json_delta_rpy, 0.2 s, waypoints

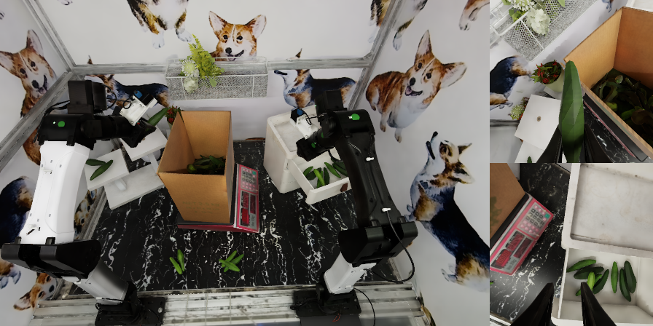R 372 -253 327, 49 15 -86, 47 -88 12, 32. L 413 222 411, 71 -37 -60, -63 -71 -31, 23. Camera -122 -47 854, 65 -2 -76, -4 -100 -1

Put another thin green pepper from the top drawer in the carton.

{"right": {"position": {"x": -12.4, "y": -55.2, "z": -48.0}, "rotation": {"roll": -0.7, "pitch": 11.1, "yaw": -3.3}, "grip": 0.35}, "left": {"position": {"x": -23.1, "y": -84.6, "z": 61.8}, "rotation": {"roll": -5.0, "pitch": -12.2, "yaw": -15.1}, "grip": 0.20}}
